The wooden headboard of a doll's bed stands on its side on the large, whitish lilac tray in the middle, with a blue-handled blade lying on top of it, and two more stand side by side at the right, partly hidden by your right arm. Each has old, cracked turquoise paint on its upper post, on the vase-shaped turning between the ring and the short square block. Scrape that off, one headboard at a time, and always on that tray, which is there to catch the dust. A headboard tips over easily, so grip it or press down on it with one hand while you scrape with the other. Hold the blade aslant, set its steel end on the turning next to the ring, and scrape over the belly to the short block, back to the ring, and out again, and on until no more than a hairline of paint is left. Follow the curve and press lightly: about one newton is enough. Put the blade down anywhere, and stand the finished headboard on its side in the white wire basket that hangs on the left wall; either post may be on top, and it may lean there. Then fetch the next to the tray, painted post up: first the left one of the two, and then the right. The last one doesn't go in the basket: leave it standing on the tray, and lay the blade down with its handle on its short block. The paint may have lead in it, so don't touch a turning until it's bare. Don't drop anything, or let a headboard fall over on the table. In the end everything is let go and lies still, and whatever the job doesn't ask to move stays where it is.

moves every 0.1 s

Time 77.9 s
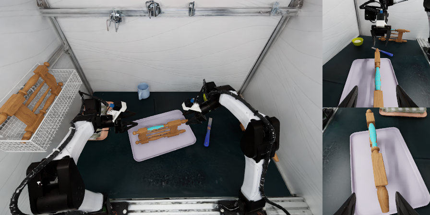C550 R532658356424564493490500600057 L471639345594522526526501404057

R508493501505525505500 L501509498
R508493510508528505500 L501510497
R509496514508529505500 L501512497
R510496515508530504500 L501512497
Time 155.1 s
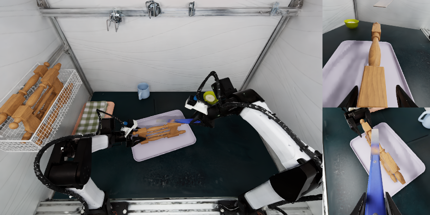C550 R534637340436575516528503596027 L477673344593525525527494404057

L501482506509501498500
L501484504507502498500
R500502500 L502487502505502498500
R500502500 L496481500503501499500
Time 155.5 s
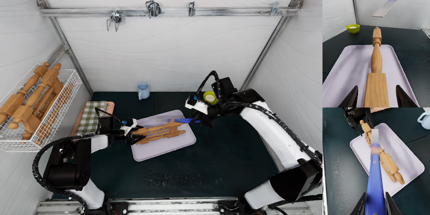C550 R534636340436575516528503596027 L478669345594523525526500404057

R500502500 L490475497
R491506501500498501500 L484467491
R482509502500495503500 L480466485
R480510504500495504500 L482475481495501499500
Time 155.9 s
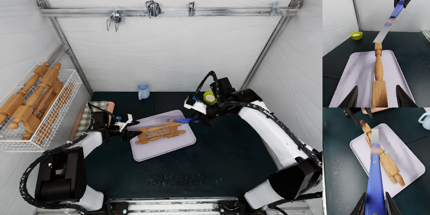C550 R532638341435575515526503597027 L473657345594521527527506404057

R469514504500492506500 L485480473493502499500
R463516505501490507500 L486482467492502499500
R461517505501489508500 L487482466493501499500
R459519505501488508500 L488480467494501499500
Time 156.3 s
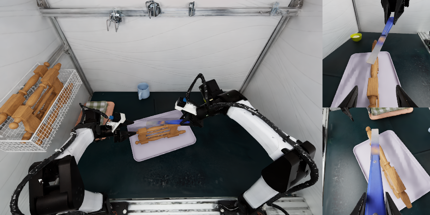C550 R522642342431571508516504599027 L468649339594523527527506404057

R458518506501488509500 L490481468494502498500
R458516505502488509500 L492483470493502498500
R456514506502487510500 L496490476493502497500
R455510507504487511500 L500497482493502497500
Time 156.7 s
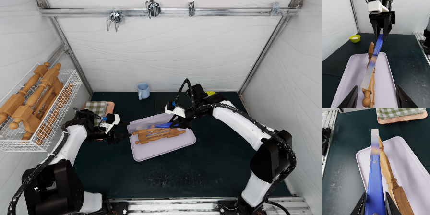C550 R509650344426567498505507600027 L465643333594523526525506403057

R456506508504487511500 L501500487494501497500
R456507507504487511500 L500501492495500498500
R458507506504487511500 L500500494495500498500
R462507504503488510500 L500500495495500498500
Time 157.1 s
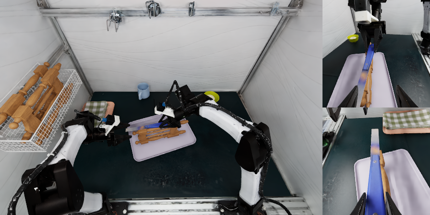C550 R497654346422561490492506600027 L465644331594523525524504403057

R470505502503491509500 L500500496496500498500
R475503502503492508500 L500500498497500498500
R479501501502493507500
R480500502502493507500
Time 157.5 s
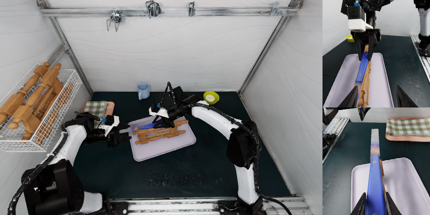C550 R490656347419557486485504599027 L465643330594522524524502403057

R482502501502494505500 L499502501
R485503499501495504500 L499502501
R487502499501495504500
R488502499501496504500
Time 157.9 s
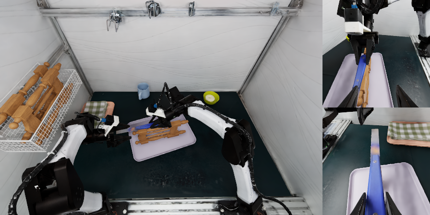C550 R486658348418555483481503598027 L465644330594522524525501403057

R488502500501496504500
R488503499501496504500
R491502499501496503500
R493501498501497503500
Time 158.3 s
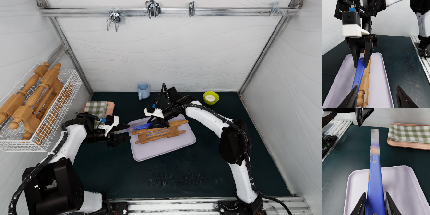C550 R484658348418554481479502598027 L465643330594522524525501403057

R496499498500498502500
R497499498
R497500498
R497500498
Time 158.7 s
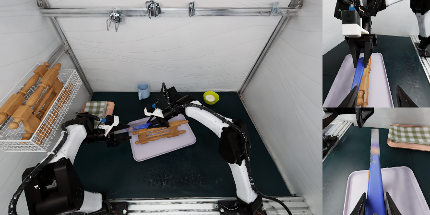C550 R483658348417553481478502598027 L465643330594522524524501403057

R497501498
R497501498
R498500499
hold
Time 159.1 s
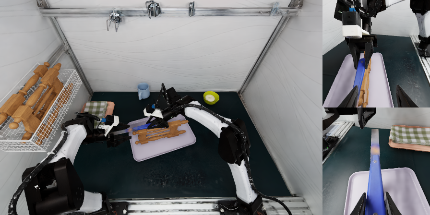C550 R483658347417552480477502597027 L465643330594522524524501403057

hold
hold
hold
R500504500
R500507500501500499500
